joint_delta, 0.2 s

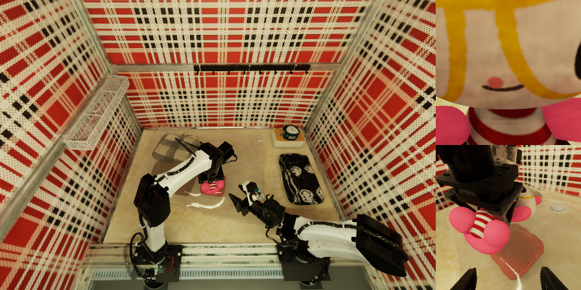R joints 61 64 14 41 16 8, 209 -30 172, 71 68 -17, 68 -73 -10, 57. L joints -43 106 95 -77 -11 -55, 283 88 150, 15 11 -98, 21 -97 -7, 64. Camera -119 54 892, 63 -1 -77, -1 -100 0

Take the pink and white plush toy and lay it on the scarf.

R504515494542506482501 L489515533489487494459
